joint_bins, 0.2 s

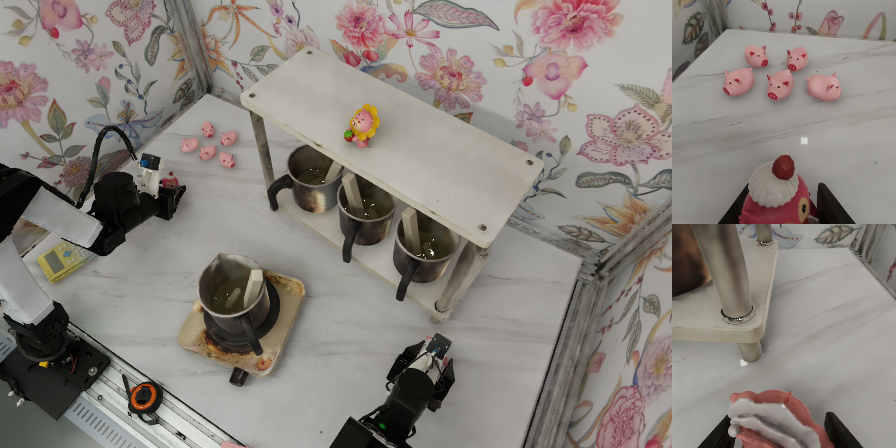R joints -4 92 13 55 2 0, 356 -337 51, 90 -8 -42, -9 -100 0, 55. L joints 8 103 26 52 -1 -1, 409 367 49, 89 14 -43, 16 -99 0, 41. Camera 51 -301 880, 47 28 -84, 51 -86 0

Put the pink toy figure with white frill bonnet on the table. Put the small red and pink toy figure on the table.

128 133 127 134 128 128 45 128 132 127 132 128 128 0
